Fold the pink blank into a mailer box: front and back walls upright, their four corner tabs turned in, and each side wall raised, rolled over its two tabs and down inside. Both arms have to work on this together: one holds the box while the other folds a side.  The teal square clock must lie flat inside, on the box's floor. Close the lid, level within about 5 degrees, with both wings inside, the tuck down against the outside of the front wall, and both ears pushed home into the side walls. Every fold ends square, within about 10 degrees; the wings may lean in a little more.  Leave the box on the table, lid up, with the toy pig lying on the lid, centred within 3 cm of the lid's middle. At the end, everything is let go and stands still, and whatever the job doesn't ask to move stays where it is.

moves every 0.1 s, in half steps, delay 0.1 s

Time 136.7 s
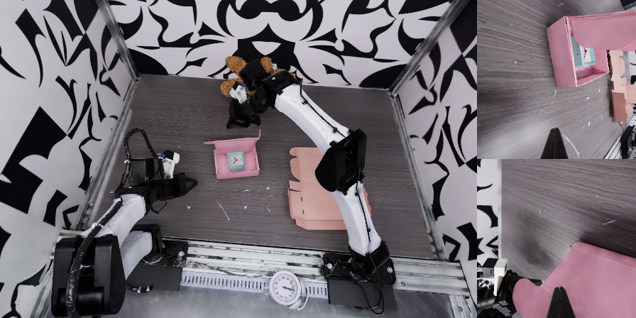C561 R493670373441581502579558520000 L468697337568560542571430487000

R556584444484506469500 L500456532564548523500
R545550458495506480500 L500458532564548523500
R529524480505506492500 L500462530562548523500
R521520486508506495500 L500466528562546523500
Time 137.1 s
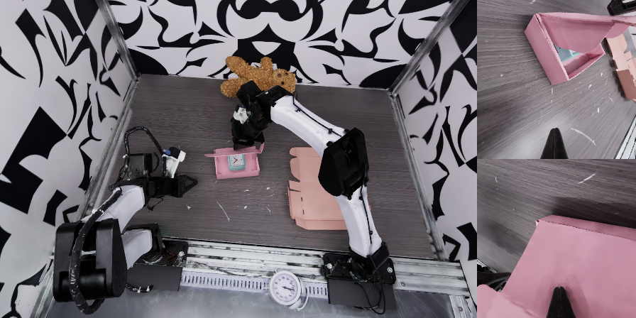C561 R499683362453588493587547516000 L468695338571560537570442459000

R519536493504506494500 L498468528560546524500
R520550497501508492500 L498468528560546524500
R520556504499508492500 L498470528560546522500
R521558506499508492500 L498470526560546522500
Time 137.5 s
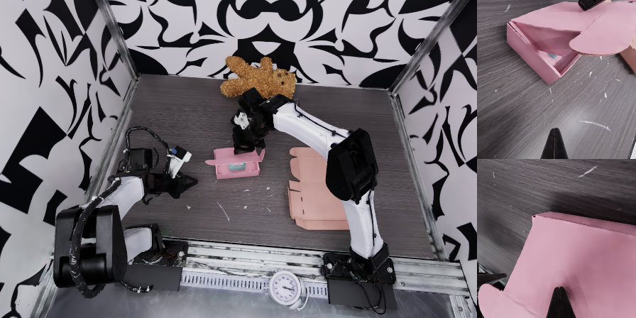C561 R499686360452588495586548517000 L469695338573561532564455437000

R519548515512496497500 L498472524558546522500
R519546517522484500500 L498472526556546522500
R521540516530474502500 L498474526556544522500
R520528521538468505500 L498478524554544522500
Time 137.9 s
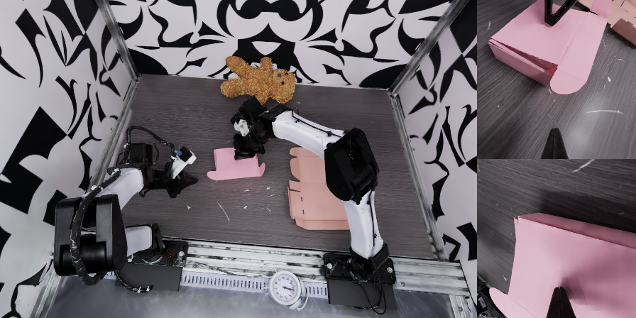C561 R499694360451587496585548521000 L469694339574562526551474418000

R516514523543466509500 L498480522545532517500
R514506521545464511500 L496482522535520511500
R514504521545464511500 L496482524527510508500
R513504519543464509500 L496482526523506506500
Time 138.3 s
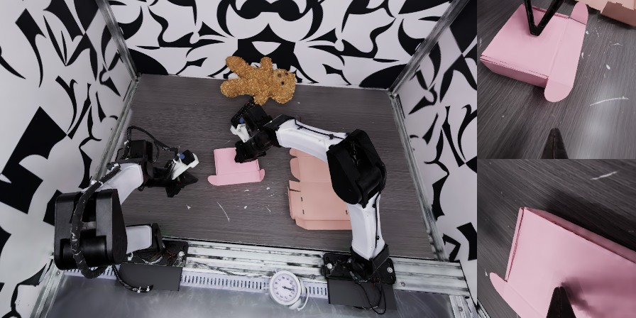C561 R500698359446584503574547548000 L469693338574563522537489408000

R521492516541464509500 L496482528520502504500
R527482514541464509500 L496482528520502504500
R550468502539464511500 L496484526518500505500
R570460491539464511500 L496486522514500505500
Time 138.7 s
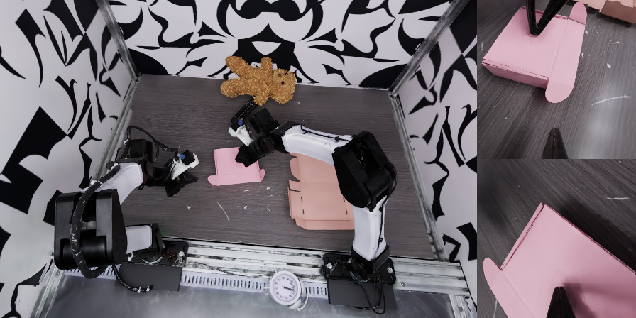C561 R501696359439579508560539570000 L469692339574563523535493407000

R560468491529474508500 L497490516510500503500
R563480489529474508500 L505496510506500502500
R569494481527472508500 L512500503
R572510474520476504500 L514502499
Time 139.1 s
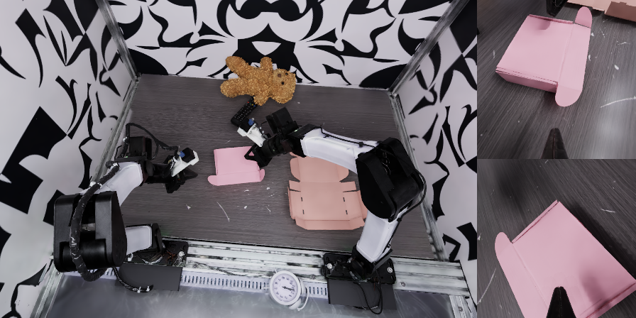C561 R510689356433573512546529584000 L469690342574562527535500406000

R571510479520476504500 L518506497
R557506482523476506500 L522512494494496500500
R554512478520478504500 L521516492492494499500
R545514481514482503500 L516516493492494499500
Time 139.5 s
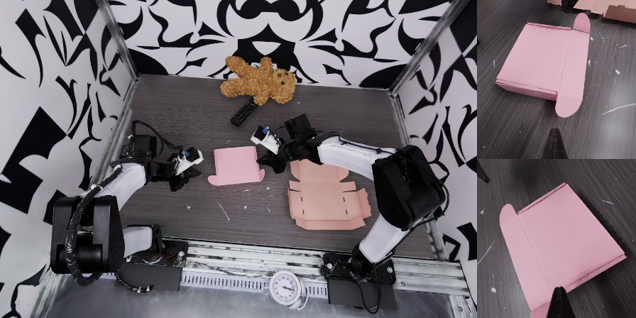C561 R520690352429569512534520592000 L473689343574562527532503405000

R537514485514482505500 L514516495492492499500
R533516487514482505500 L514516497492494501500
R533518485512484503500 L514516495492494501500
R531518486510486503500 L510516495492494501500
